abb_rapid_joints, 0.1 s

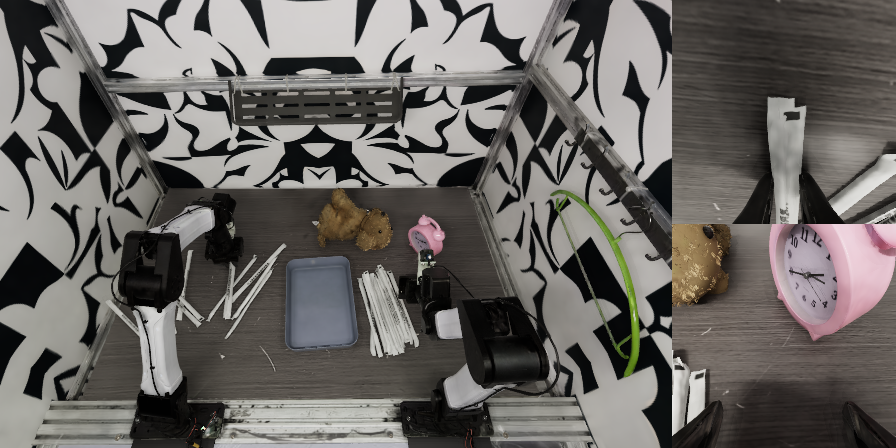R joints 3 89 19 34 4 1, 352 -297 31, 81 -3 -59, -1 -100 3, 84. L joints -4 126 96 -56 0 -12, 419 262 13, 1 0 -100, 11 -99 0, 15. Camera -144 -61 894, 63 0 -78, 0 -100 -1
T_ROB_R: MoveAbsJ [3.1,89.1,19.0,34.4,4.4,1.2], vmax, fine, tool0;
T_ROB_R: g_MoveTo 84.0;
T_ROB_L: MoveAbsJ [-4.5,126.1,95.8,-56.4,-0.4,-11.8], vmax, fine, tool0;
T_ROB_L: g_MoveTo 15.4;

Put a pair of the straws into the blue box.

T_ROB_L: MoveAbsJ [-4.1,126.0,97.5,-59.6,-0.3,-11.7], vmax, fine, tool0;
T_ROB_L: g_MoveTo 13.3;
